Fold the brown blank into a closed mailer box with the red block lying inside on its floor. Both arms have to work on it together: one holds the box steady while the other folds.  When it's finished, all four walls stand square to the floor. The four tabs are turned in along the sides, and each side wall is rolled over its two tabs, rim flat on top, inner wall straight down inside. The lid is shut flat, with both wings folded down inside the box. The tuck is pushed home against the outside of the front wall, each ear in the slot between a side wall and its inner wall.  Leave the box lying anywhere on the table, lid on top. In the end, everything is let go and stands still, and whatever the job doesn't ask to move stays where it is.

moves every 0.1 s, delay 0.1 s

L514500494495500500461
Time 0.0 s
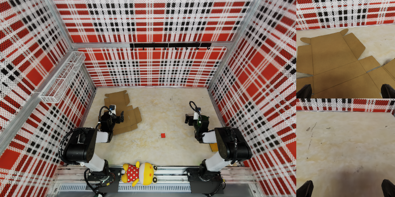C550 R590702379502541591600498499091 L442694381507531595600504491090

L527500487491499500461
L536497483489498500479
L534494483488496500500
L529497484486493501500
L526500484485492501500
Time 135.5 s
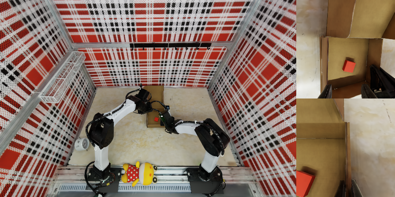C550 R537710375499571571600500501005 L502690377539587529591458505038

L491517495500504492500
L510516500503505493500
L521512503504504495500
L523497507505504498500
L520491505503503501500
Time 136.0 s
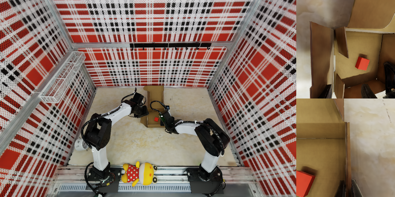C550 R538710375499571571600500501005 L500699375542587527589455504038

L519484504502502502500
L517478505502500502500
L519486503501499503500
L520497500500499504500
L516504498499499503500
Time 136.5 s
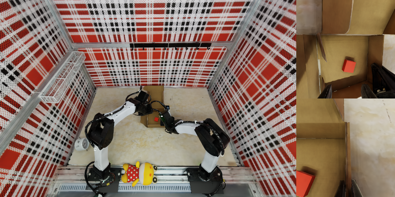C550 R538710375499571571600500501005 L509695377540587529591458500038

L512508499499499503500
L509505501
L509504503501498502500
L511502503
L511500505
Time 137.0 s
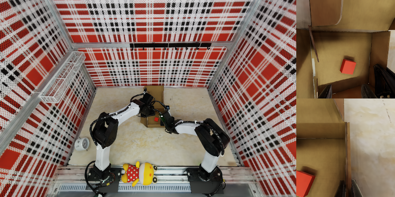C550 R538710375499571571600500501005 L511699375536589528592462502038

L511499506
L510499507503499499500
L510499507503499498500
L509498506503500498500
L508498505
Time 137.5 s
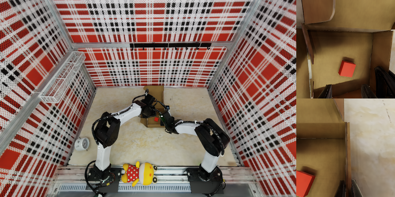C550 R538710375499571571600500501005 L513700376536588530592462502038

L506499504
L505500503
L505500502
L505500501
L504499501
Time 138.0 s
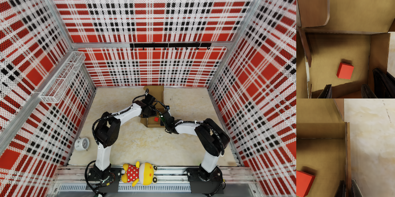C550 R538710375499571571600500501005 L513701376536588530592461502038

L503498502
L502497502
L501496503
L501497502
L501497502
hold
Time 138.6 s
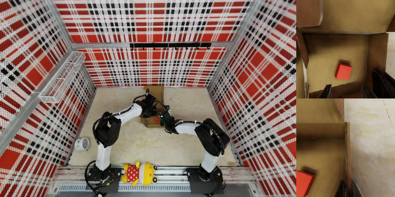C550 R537710375499571571600500501005 L514700376537588531592461501038

hold
hold
hold
L492481499497501499500
L485460499494502498500
L475456498495503497500
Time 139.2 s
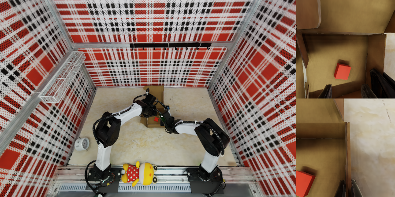C550 R537710375499571571600500501005 L515696377538588530592460502038

L464462496496502496500
L456473488496503497500
L457474485497503496500
L460481485498504495500
L462490486498505495500
